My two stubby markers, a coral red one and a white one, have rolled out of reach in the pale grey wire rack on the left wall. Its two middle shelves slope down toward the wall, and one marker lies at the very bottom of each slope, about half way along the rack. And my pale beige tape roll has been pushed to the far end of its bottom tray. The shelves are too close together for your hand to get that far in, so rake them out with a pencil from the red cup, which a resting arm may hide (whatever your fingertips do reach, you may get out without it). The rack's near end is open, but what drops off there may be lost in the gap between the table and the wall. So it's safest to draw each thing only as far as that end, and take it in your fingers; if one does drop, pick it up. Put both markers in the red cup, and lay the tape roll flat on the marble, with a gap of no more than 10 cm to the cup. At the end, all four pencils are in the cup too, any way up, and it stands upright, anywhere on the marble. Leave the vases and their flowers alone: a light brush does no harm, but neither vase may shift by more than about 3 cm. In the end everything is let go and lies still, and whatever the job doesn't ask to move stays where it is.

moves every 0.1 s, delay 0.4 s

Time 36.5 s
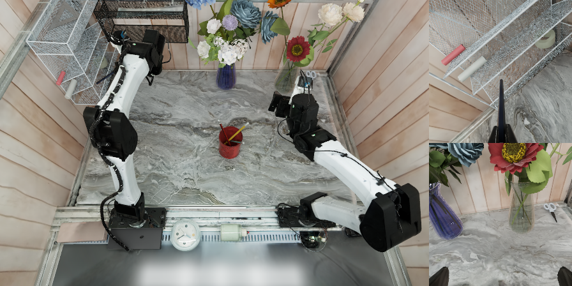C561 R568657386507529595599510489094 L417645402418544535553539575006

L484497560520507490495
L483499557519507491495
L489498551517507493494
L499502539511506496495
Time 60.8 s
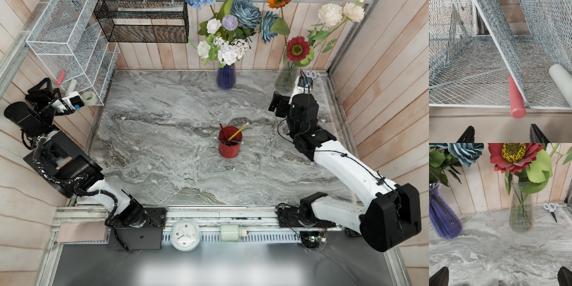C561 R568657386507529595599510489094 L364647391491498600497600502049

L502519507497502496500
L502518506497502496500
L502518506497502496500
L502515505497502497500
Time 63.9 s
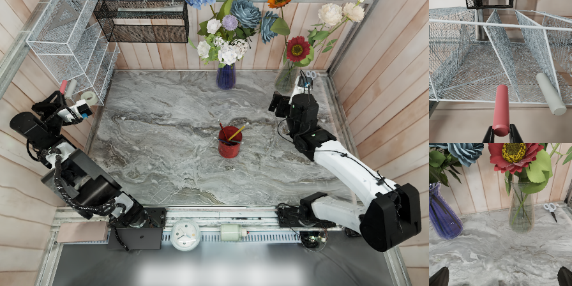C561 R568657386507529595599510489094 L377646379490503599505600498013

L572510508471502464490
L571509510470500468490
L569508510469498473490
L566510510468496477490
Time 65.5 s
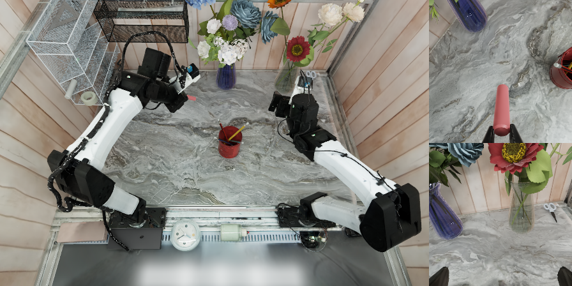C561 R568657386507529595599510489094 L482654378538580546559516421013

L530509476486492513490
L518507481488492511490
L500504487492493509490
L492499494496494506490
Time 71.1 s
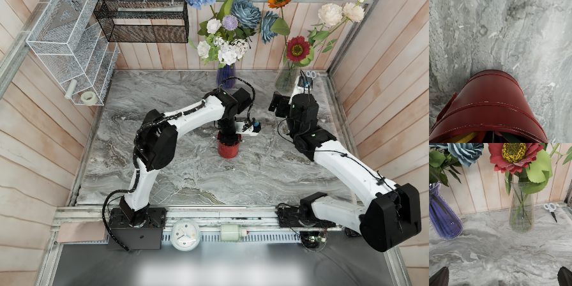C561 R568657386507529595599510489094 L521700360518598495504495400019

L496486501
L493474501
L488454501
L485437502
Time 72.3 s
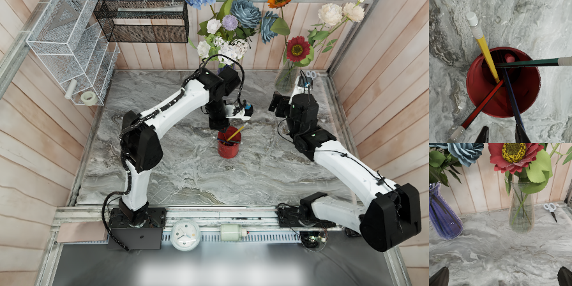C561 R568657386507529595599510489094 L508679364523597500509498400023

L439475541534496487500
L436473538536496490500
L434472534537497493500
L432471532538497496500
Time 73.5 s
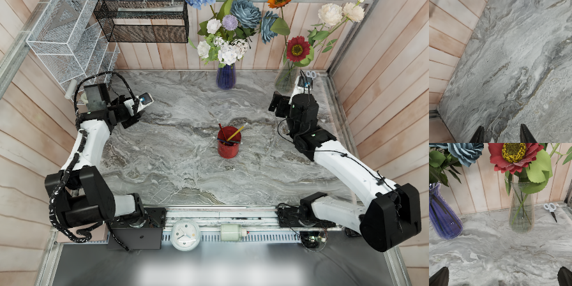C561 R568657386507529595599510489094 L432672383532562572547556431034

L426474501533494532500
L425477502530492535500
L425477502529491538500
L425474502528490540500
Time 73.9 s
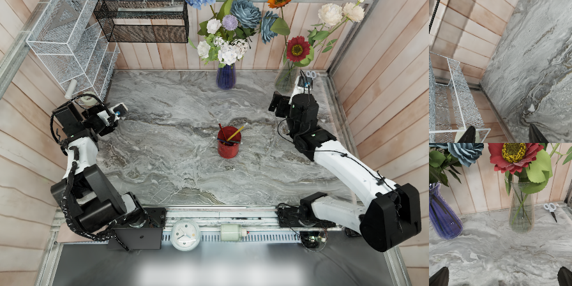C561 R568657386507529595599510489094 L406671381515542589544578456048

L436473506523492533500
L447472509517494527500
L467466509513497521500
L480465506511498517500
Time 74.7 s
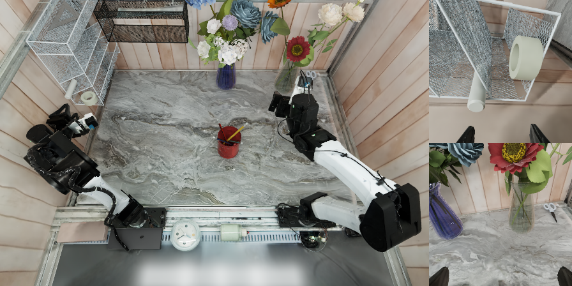C561 R568657386507529595599510489094 L368672383489509599510599492049

L492489500503498504500
L494493500502499503500
L496498500
L498500500
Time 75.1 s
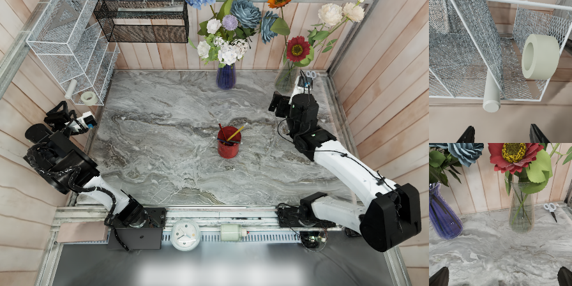C561 R568657386507529595599510489094 L367669383489505599505600496049

hold
hold
hold
L500501508500501500500
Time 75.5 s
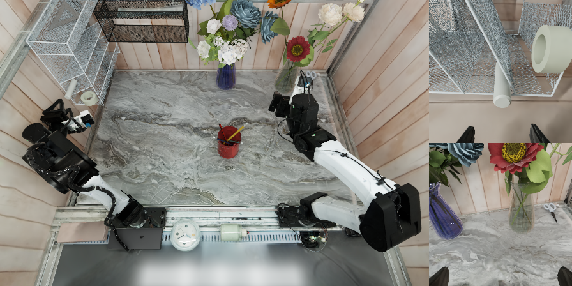C561 R568657386507529595599510489094 L366667383488502599502600498049

L500501516500503500500
L500503522500504500500
L502504525500505500500
L504504523500505500500
L504502520500504500500
L504501517500504500500
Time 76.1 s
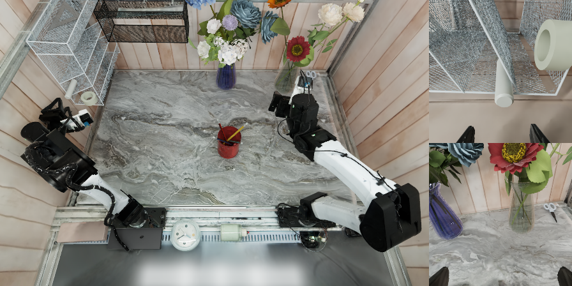C561 R568657386507529595599510489094 L364666385488502599501600499049

L504501516500504500500
L505503512
L505505508
L506505505
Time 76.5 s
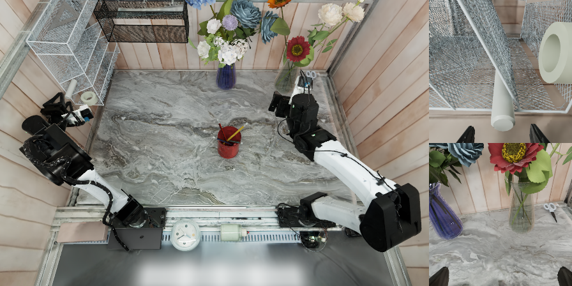C561 R568657386507529595599510489094 L363666392492501600500600499049

L505505504
L505505504
L505505504
L504505503
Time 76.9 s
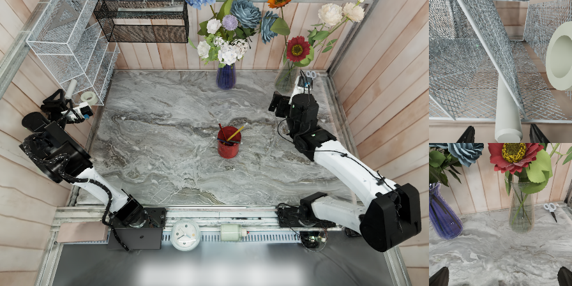C561 R568657386507529595599510489094 L363666394494500600499600500049

L503504502
L501503500
hold
hold
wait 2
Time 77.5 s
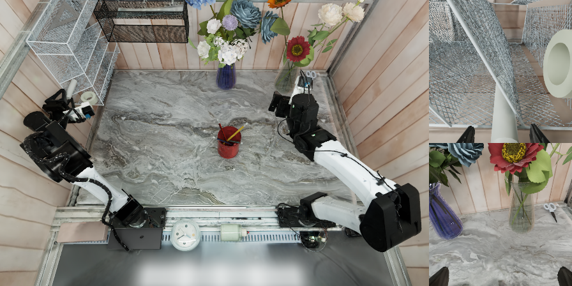C561 R568657386507529595599510489094 L364667395495500600500600500049

hold
L500500500500500500460
L500500500500500500460
L501500500500500500471
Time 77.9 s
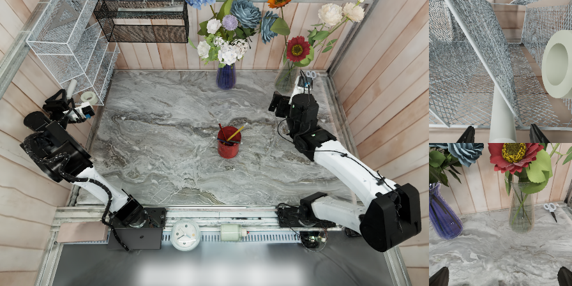C561 R568657386507529595599510489094 L364667395495501600500600499049

L500500500500500500481
L500500500500500500481
L500500500500500500481
L502497493501499501490
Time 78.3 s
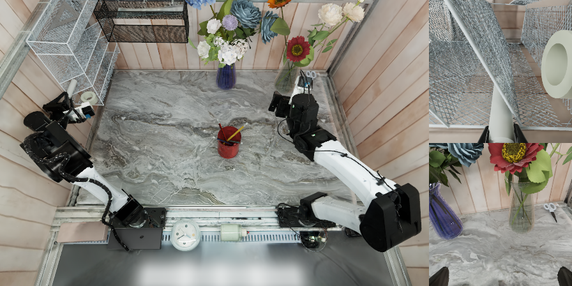C561 R568657386507529595599510489094 L364667395495501600501600499019

L504494486501498501490
L507492471501495501490
L512490459501493501490
L512489450501492501490
L510488448501491501490
L518486456499494496490
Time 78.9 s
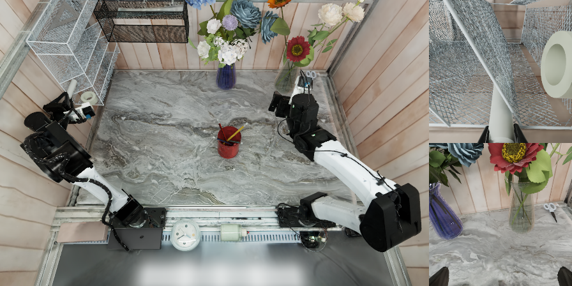C561 R568657386507529595599510489094 L365667394494501600500600499019

L528483463497497491490
L547482477492503479490
L561488487488508467490
L570498495482510458490
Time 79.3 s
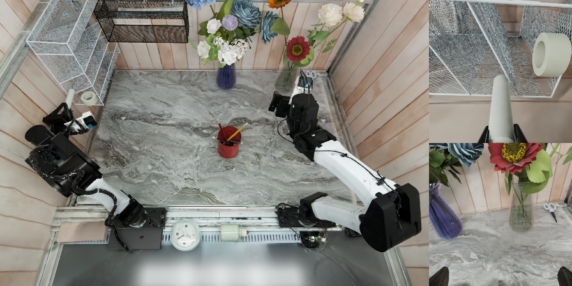C561 R568657386507529595599510489094 L369665380486502599501600499019

L575506501478511453490
L573507504475509455490
L572508505473505458490
L572510508471502463490
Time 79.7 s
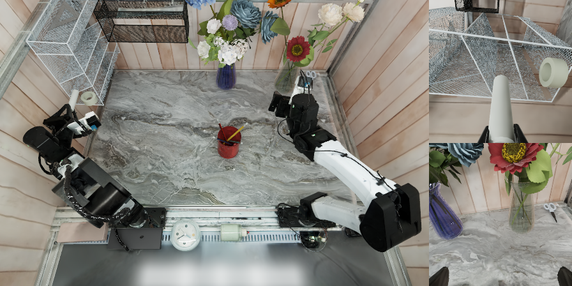C561 R568657386507529595599510489094 L383655372490507599514599494019

L570509509469500468490
L567506508469497473490
L563505508469496477490
L562507504468494481490
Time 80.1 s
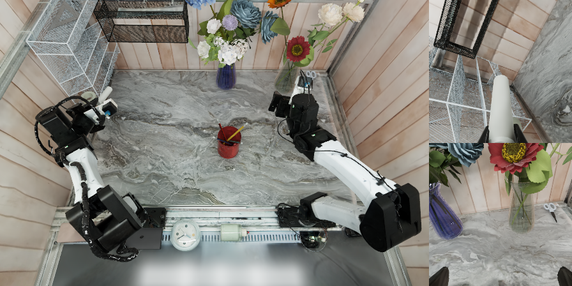C561 R568657386507529595599510489094 L409653377513528595546583469019

L561506501468493485490
L562504494469492490490
L562503490469492493490
L560503485470491497490
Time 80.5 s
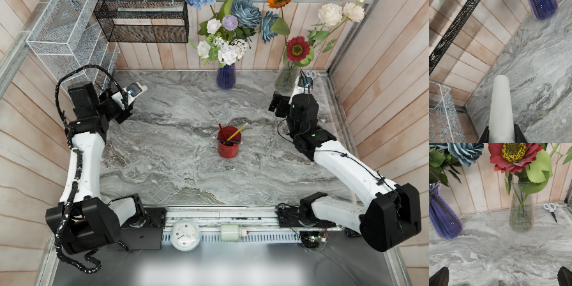C561 R568657386507529595599510489094 L436653381531549581559557443019

L557504482471491499490
L553505478473490503490
L550505474475491506490
L546505471477491509490
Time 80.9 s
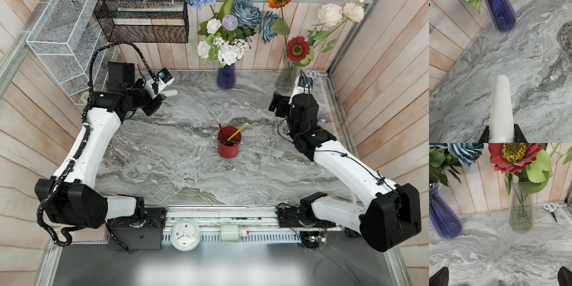C561 R568657386507529595599510489094 L462653381539568562561531427019

L542505469479491511490
L539505467481492514490
L537505466481492515490
L526505472485493514490
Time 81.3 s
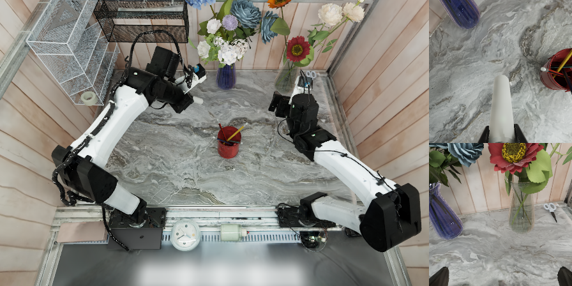C561 R568657386507529595599510489094 L486654376537583542561513421019

L513505477487493512490
L495505484491493510490
L487501491495493507490
L486500495498495505490
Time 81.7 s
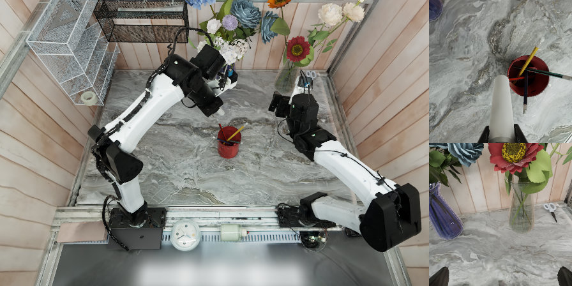C561 R568657386507529595599510489094 L506654367528592526559505420019

L489499498499496504490
L492498500500497502490
L493497501501497502490
L495499501
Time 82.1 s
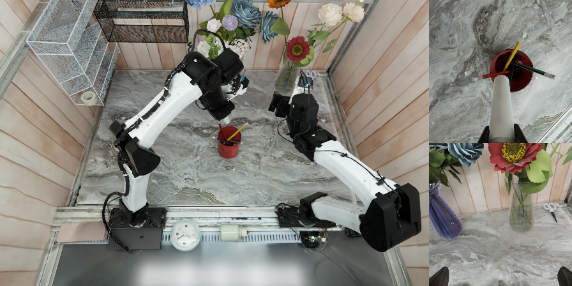C561 R568657386507529595599510489094 L509656362520596518561502421019

L496498501
L498498500
L499498500
L499498500
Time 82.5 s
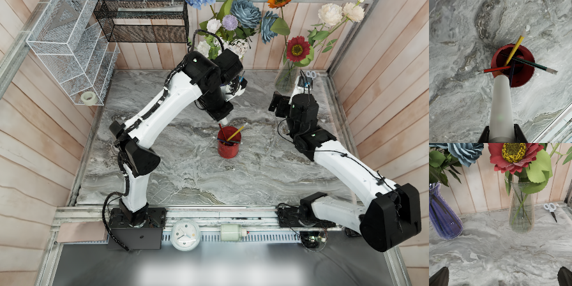C561 R568657386507529595599510489094 L508656361518597518563503422019

L500498500
hold
hold
hold
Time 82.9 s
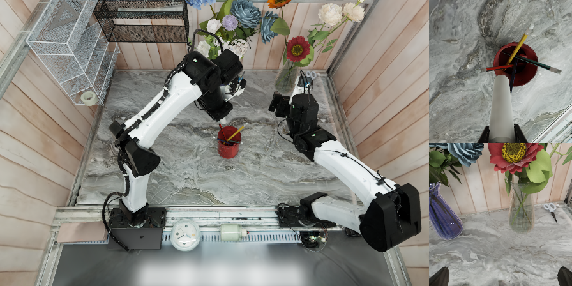C561 R568657386507529595599510489094 L507656362516597519564504423019

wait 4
L504508500501511505490
L508517501502521510490
L511526502503530516490
L514535503503535520490
L516541503503538522490
L514541503503539522490
L512539505503537521490
L512540506503535520490
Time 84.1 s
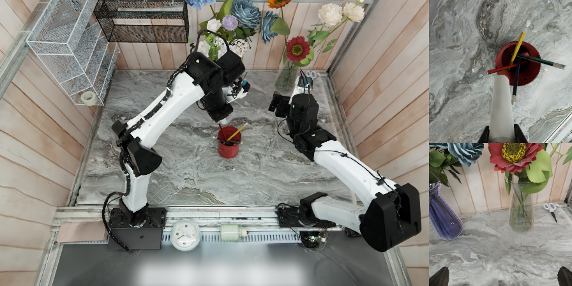C561 R568657386507529595599510489094 L508658362513597520550511414019

L509545508502526516490
L507548508500518512490
L505548510500511508490
L506544512500507504490
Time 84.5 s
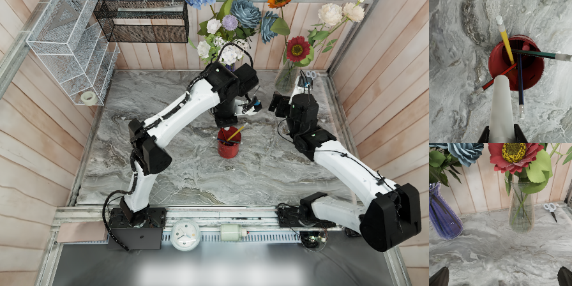C561 R568657386507529595599510489094 L513666362502598521514521403019

L506543511500504502490
L505541510500503502490
L504536510
L503532510
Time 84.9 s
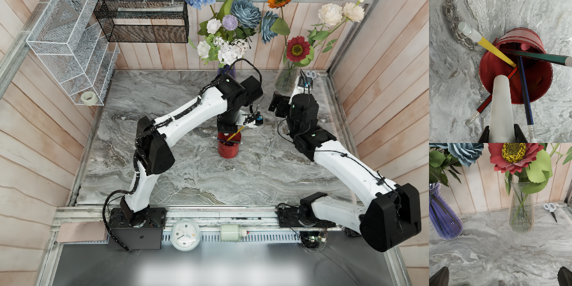C561 R568657386507529595599510489094 L514678364496597522495522403019

L502532509
L500535508
L499530505498501503490
L498525504498501503490
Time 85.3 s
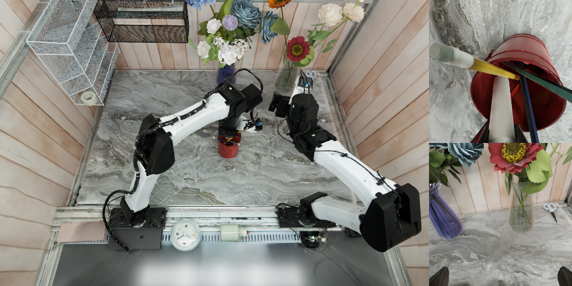C561 R568657386507529595599510489094 L515686365496597523492523403019

L497520502498501503490
L497518501498501503490
L496518501498500504490
L496517501497500504490
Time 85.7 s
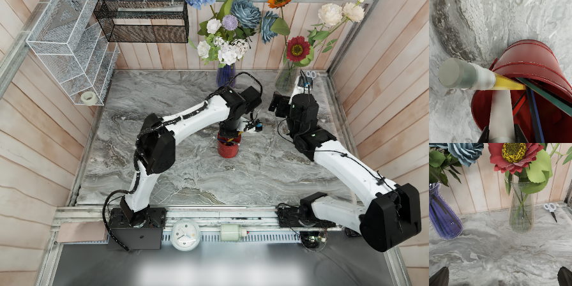C561 R568657386507529595599510489094 L516690367497597524493524403019

L496515500498500503490
L496512500498500503490
L498505499
L499502499
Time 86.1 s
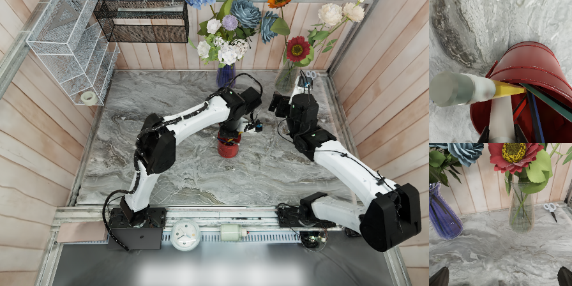C561 R568657386507529595599510489094 L517692368497597524492524403019

L499502499
L499502499
L499501499
L499501499
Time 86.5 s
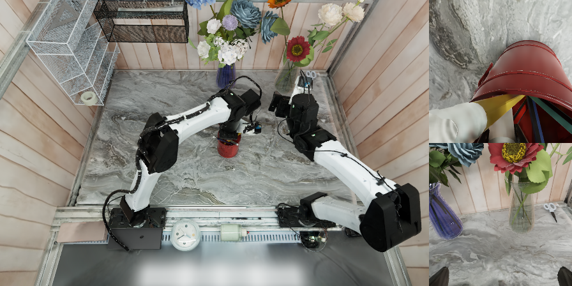C561 R568657386507529595599510489094 L516695368496597523492523403019

L498501499
L498501499
hold
hold
hold
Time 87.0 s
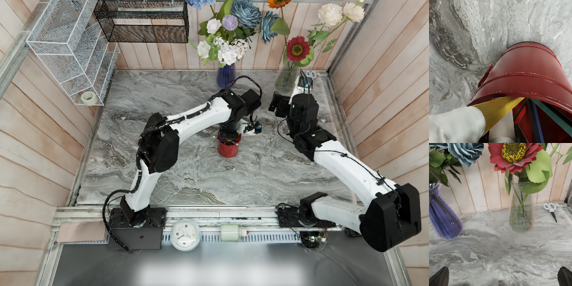C561 R568657386507529595599510489094 L516695368496597523492523403019

L499500499500500500514
L499500499500500500510
L499500499500500500508
hold
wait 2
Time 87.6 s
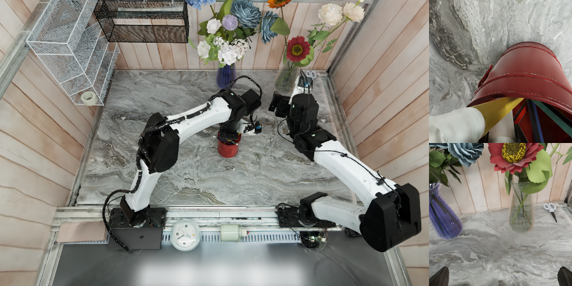C561 R568657386507529595599510489094 L516695368496597523492523403025

L499488496
L498476493
L497457489
L499441487
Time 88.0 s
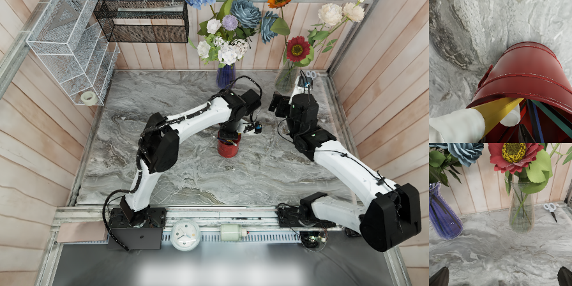C561 R568657386507529595599510489094 L516695368496597523492523403029

L487441498504492490500
L470452507505483484500
L450466516507473477500
L442467532510466470500
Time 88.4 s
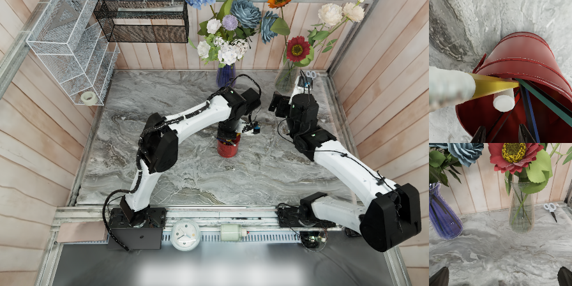C561 R568657386507529595599510489094 L514690366492597521491520402029

L444468540516464465500
L452469543519465462500
L456472541522468463500
L456471542524470464500
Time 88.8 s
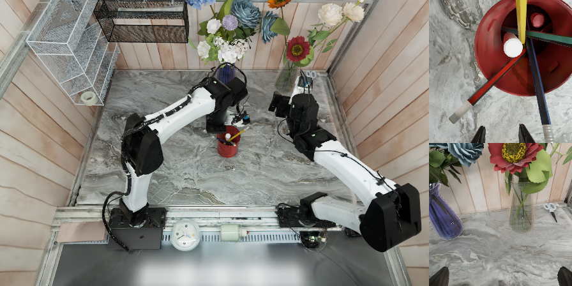C561 R568657386507529595599510489094 L499682367494598521509521403029

L453470541526472466500
L451467540528474468500
L448466535530475470507
L447465531532477472507
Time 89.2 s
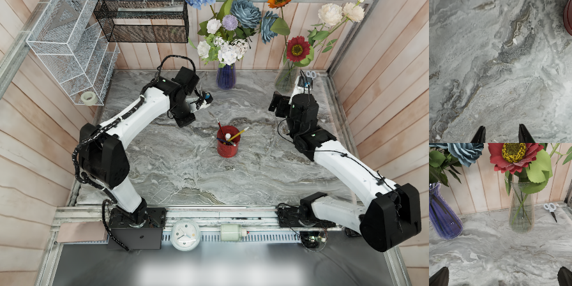C561 R568657386507529595599510489094 L474681376507595531552523418029

L445464524534479475519
L443463520535480478516
L441461517537481481524
L439460516538482484516
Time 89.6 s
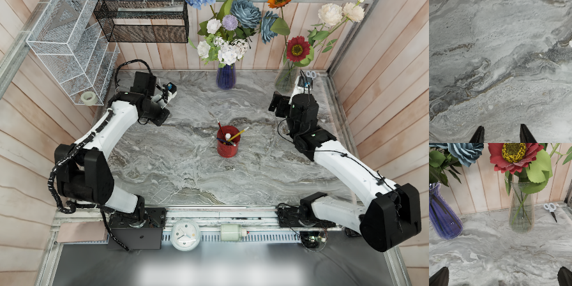C561 R568657386507529595599510489094 L450682382513586549581519445033

L438460518539484487513
L437459520540485491506
L436459523541487495500
L435461525540487498500
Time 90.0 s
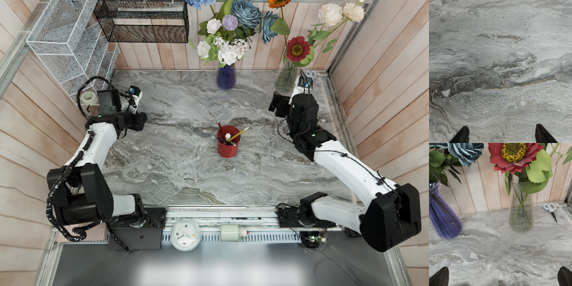C561 R568657386507529595599510489094 L426684382510573568596510475062

L435462526539488500500
L435459525539488502500
L444455527533492505500
L454453527528495507500
